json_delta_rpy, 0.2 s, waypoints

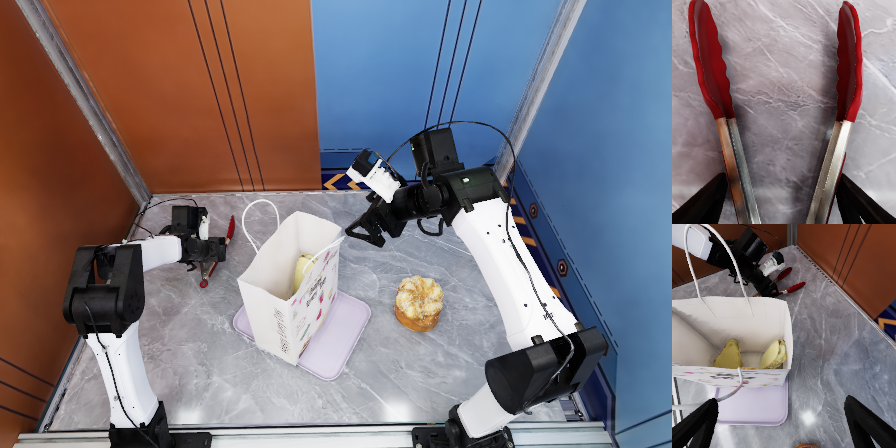R 334 -111 347, 36 69 -62, 88 -47 -1, 94. L 499 307 25, 56 1 -83, 3 -100 0, 75. Camera -141 -59 863, 66 0 -75, -2 -100 -1

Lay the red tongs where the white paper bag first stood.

{"right": {"position": {"x": -0.2, "y": 0.2, "z": 0.1}, "rotation": {"roll": 0.1, "pitch": 0.0, "yaw": 0.1}}, "left": {"position": {"x": -6.4, "y": 0.0, "z": -7.1}, "rotation": {"roll": 0.0, "pitch": 1.5, "yaw": 0.0}, "grip": 1.00}}
